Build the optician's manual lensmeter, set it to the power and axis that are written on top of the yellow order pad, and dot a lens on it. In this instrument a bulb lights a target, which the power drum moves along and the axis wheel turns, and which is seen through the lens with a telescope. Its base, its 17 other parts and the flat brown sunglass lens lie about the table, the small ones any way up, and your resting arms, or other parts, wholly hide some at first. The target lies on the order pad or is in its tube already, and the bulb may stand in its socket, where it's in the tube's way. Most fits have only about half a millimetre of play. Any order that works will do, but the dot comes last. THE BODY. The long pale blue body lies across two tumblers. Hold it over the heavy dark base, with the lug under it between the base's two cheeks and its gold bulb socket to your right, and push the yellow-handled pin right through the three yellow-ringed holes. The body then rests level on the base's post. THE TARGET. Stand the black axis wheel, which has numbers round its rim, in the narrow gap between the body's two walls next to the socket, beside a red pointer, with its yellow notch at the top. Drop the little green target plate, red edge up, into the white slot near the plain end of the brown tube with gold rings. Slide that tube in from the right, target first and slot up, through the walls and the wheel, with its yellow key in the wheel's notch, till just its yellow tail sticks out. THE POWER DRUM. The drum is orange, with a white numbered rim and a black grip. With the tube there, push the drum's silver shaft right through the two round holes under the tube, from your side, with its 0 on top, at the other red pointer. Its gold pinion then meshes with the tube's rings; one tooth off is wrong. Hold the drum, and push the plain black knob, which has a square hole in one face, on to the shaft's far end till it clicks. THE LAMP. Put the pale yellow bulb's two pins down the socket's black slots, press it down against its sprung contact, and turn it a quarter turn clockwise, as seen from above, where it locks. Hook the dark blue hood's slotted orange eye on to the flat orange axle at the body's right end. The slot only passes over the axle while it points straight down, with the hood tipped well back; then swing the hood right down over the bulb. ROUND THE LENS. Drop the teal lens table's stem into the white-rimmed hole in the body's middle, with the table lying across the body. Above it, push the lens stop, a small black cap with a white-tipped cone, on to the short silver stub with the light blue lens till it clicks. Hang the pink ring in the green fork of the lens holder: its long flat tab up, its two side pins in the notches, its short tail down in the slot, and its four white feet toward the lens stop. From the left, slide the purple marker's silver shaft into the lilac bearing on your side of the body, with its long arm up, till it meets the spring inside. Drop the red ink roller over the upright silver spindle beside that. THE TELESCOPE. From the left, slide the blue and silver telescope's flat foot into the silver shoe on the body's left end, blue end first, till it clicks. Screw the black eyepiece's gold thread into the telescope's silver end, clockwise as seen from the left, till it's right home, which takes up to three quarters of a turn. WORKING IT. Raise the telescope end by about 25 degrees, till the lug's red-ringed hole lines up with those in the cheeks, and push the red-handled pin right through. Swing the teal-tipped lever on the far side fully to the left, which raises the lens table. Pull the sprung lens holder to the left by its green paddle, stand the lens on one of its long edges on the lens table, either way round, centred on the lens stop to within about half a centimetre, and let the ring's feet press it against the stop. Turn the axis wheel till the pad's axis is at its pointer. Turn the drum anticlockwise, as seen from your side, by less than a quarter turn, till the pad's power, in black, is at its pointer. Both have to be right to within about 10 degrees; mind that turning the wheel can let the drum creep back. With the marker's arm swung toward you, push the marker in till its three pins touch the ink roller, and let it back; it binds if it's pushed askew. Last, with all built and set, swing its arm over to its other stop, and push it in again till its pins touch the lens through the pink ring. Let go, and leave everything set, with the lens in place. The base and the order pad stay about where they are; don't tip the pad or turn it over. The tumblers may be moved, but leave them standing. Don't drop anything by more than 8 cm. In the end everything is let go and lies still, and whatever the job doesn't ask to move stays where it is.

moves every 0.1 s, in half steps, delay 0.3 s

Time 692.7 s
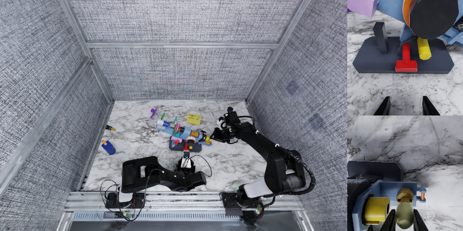C550 R561693365461587529590543494021 L520707340508542590600497492040

hold
hold
R496504500
R496506500498500499490
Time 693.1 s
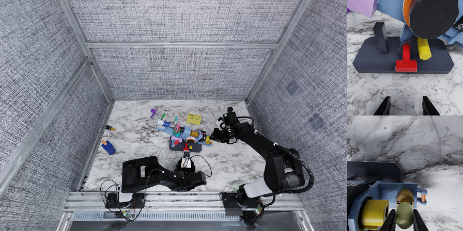C550 R560694365461587529590543493021 L520707340508542590600497492040

R496510500
R495510502
R496508500
R497504501
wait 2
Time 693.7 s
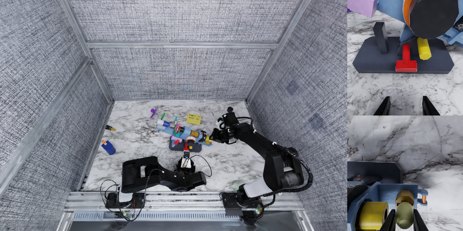C550 R560696366461587528590543492021 L520707340508542590600497492040

hold
R501504498492516498490
R506506497484532496490
R506506497479546498490
R507502495475552500490
